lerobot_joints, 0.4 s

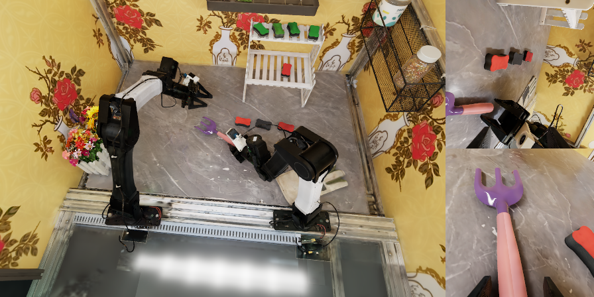R joints 38 107 24 55 1 -15, 317 -59 28, 70 54 -46, 68 -69 24, 43. L joints -14 124 99 -39 60 -35, 436 56 148, 1 -89 -46, 12 -45 88, 50. Camera -171 -36 897, 46 2 -89, 3 -100 -1
{"right_j1.pos": 38.2, "right_j2.pos": 106.7, "right_j3.pos": 24.0, "right_j4.pos": 55.4, "right_j5.pos": 0.9, "right_j6.pos": -15.1, "right_grip.pos": 47, "left_j1.pos": -13.7, "left_j2.pos": 123.9, "left_j3.pos": 98.6, "left_j4.pos": -39.2, "left_j5.pos": 60.1, "left_j6.pos": -35.0, "left_grip.pos": 54}

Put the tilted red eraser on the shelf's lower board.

{"right_j1.pos": 38.2, "right_j2.pos": 106.5, "right_j3.pos": 23.7, "right_j4.pos": 55.1, "right_j5.pos": 0.2, "right_j6.pos": -14.4, "right_grip.pos": 47, "left_j1.pos": -13.7, "left_j2.pos": 123.9, "left_j3.pos": 98.6, "left_j4.pos": -39.2, "left_j5.pos": 60.1, "left_j6.pos": -35.0, "left_grip.pos": 54}
